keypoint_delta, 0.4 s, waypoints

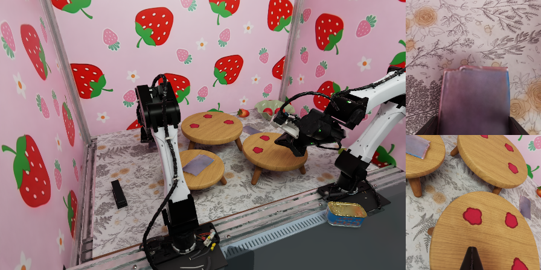R 253 420 666, -57 54 62, 46 -41 79, 0. L -218 558 907, -6 80 60, 100 0 9, 68. Camera 612, 0 51 86, 100 1 0

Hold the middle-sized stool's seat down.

R500500500 L500501502488499499511499501
